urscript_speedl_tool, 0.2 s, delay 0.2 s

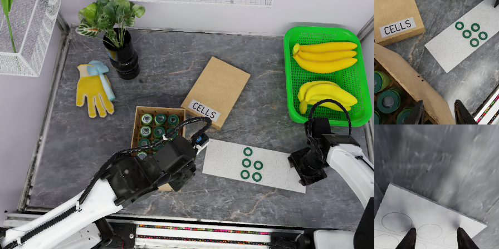R 360 883 155, -1 100 -9, 36 -9 -93, 49. L 0 715 155, 41 84 34, 64 0 -77, 37. Camera 901, 0 94 34, 100 0 0

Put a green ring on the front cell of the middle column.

speedl(in_tool([0.000, 0.000, 0.000, 0.00, 0.00, 0.00]), a=5) # right
rq_move(116) # right
speedl(in_tool([-0.015, 0.146, 0.252, -0.12, -0.11, 0.12]), a=5) # left
rq_move(148) # left
